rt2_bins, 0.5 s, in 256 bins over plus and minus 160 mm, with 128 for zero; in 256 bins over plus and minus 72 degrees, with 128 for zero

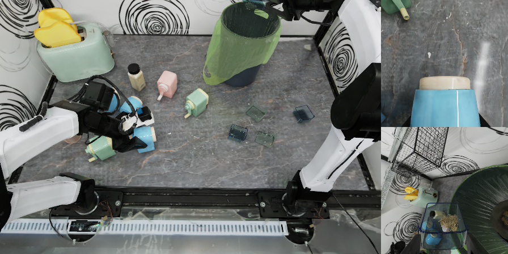R 480 -206 339, 56 74 -38, 25 -58 -78, 53. L 192 157 63, 11 -60 -79, -97 -25 5, 57. Camera -129 -1 703, 49 0 -87, 1 -100 0

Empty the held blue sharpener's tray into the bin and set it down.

0 128 128 128 178 207 109 118 128 128 117 129 128 128 145
